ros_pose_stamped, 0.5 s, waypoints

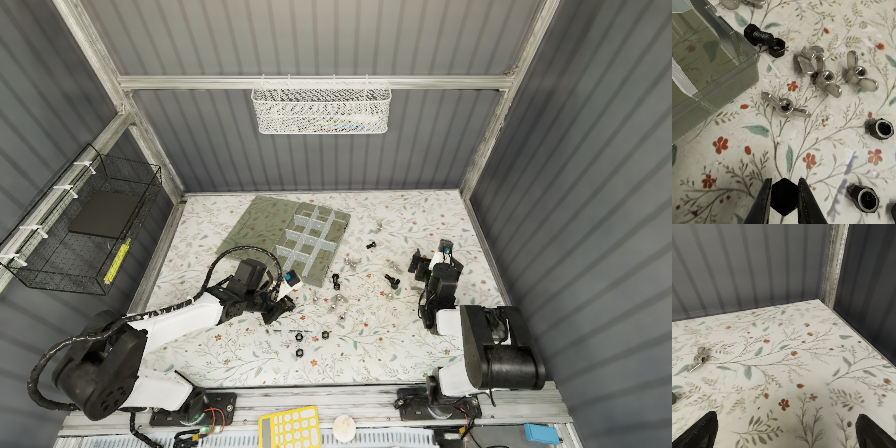R 370 -353 110, 94 -24 -26, -25 -97 -4, 94. L 249 80 56, 25 -61 -75, -89 -44 6, 19. Camera -124 -50 874, 63 -1 -77, -2 -100 -1
right_pose: {position: {x: 0.3705, y: -0.3529, z: 0.1104}, orientation: {x: 0.785, y: -0.113, z: 0.606, w: 0.063}}
right_gripper: {position: 0.0940}
left_pose: {position: {x: 0.2490, y: 0.0795, z: 0.0561}, orientation: {x: 0.800, y: -0.485, z: 0.284, w: 0.209}}
left_gripper: {position: 0.0187}

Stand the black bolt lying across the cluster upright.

right_pose: {position: {x: 0.3705, y: -0.3529, z: 0.1105}, orientation: {x: 0.785, y: -0.113, z: 0.606, w: 0.063}}
left_pose: {position: {x: 0.2307, y: 0.1182, z: 0.0592}, orientation: {x: 0.825, y: -0.565, z: -0.033, w: 0.001}}
left_gripper: {position: 0.0000}
